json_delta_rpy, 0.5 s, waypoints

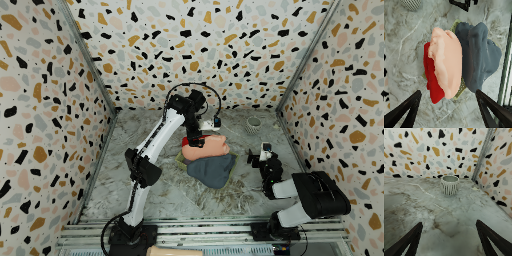R 354 -306 96, 97 -9 -24, -8 -100 6, 94. L 347 14 239, 10 -35 -93, -99 -6 -8, 94. Camera -125 62 875, 64 -2 -77, -2 -100 0

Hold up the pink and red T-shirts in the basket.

{"right": {"position": {"x": 0.0, "y": 0.0, "z": 0.1}}, "left": {"position": {"x": 29.2, "y": -32.1, "z": -58.7}, "rotation": {"roll": 1.7, "pitch": 0.7, "yaw": -4.5}}}
